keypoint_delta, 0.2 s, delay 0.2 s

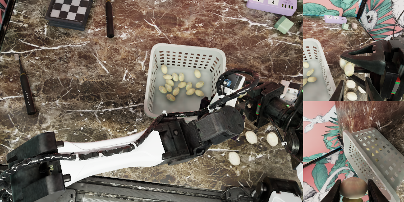R 226 712 276, -55 48 69, 2 83 -56, 40. L 200 685 235, 63 47 62, 77 -31 -56, 32. Camera 883, -1 94 33, 100 1 0

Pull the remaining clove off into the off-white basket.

R500500500501533477499466523 L506509499494489519482489519
